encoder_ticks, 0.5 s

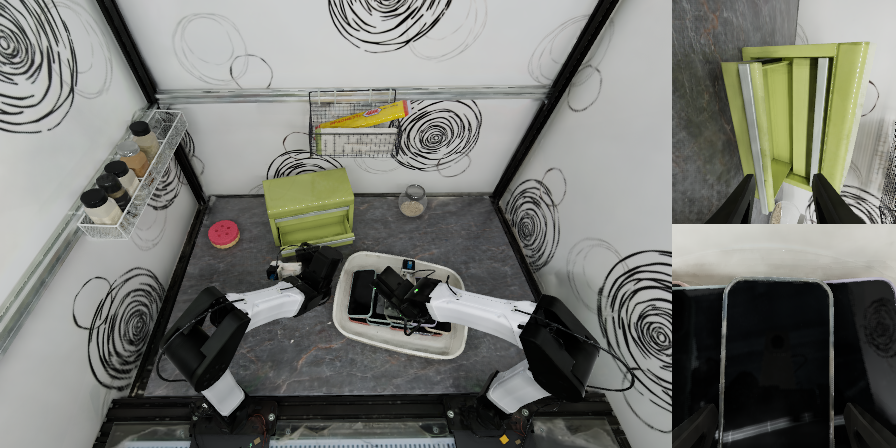R joints 46 89 52 -37 24 54, 264 -128 66, 47 -11 -88, -19 -98 2, 93. L joints -39 94 49 8 -47 -118, 394 141 138, 88 22 -41, 41 7 91, 40. Camera -126 64 887, 64 -1 -77, -2 -100 0
2573,3063,2640,1627,2324,2657,93,1609,3121,2606,2137,1514,711,40

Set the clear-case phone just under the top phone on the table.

2573,3073,2639,1645,2325,2658,94,1609,3121,2606,2137,1514,711,40
